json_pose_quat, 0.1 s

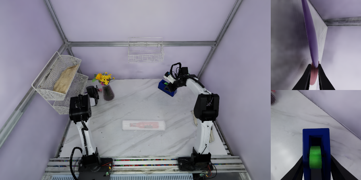R 536 -209 126, 41 48 -78, 74 -67 -2, 59. L 575 425 32, 84 24 -49, 47 14 87, 19. Camera -128 65 882, 64 -1 -77, -1 -100 0
{"right": {"position": [0.536, -0.209, 0.126], "rotation": [0.144, -0.864, -0.377, -0.301], "gripper": 0.059}, "left": {"position": [0.575, 0.425, 0.032], "rotation": [0.306, 0.519, 0.690, 0.401], "gripper": 0.019}}

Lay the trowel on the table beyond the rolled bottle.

{"right": {"gripper": 0.017}, "left": {"position": [0.561, 0.431, 0.041], "rotation": [0.296, 0.467, 0.720, 0.419], "gripper": 0.000}}
